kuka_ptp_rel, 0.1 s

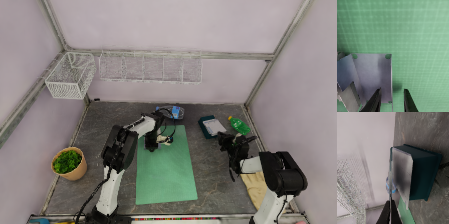R joints 7 112 40 56 -12 88, 474 -212 94, 91 32 -26, -25 -8 -97, 2. L joints -20 124 92 -59 -1 60, 381 168 26, -2 1 -100, -99 -16 2, 30. Camera -95 85 881, 66 1 -75, 7 -100 6

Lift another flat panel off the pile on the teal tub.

R: PTP_REL {A1 -0.07, A2 -0.23, A3 -0.30, A4 0.06, A5 -0.04, A6 -0.09}
R: GRIP(0.0)
L: GRIP(30.0)
